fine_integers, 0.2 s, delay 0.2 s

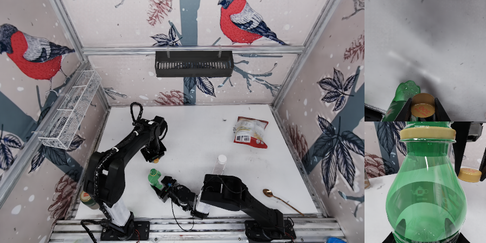R 199 189 51, 59 81 -3, 81 -59 1, 54. L 284 194 111, -1 1 -100, 55 -84 -1, 30. Camera -129 63 888, 64 0 -77, -1 -100 0
19933,18866,5115,-16823,-8625,-16478,5379,28421,19401,11145,-29980,-8927,60,2990

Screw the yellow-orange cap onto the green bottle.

19933,18865,5110,-16821,-8616,-16498,1322,24712,19475,17641,-28977,-12172,-14,0
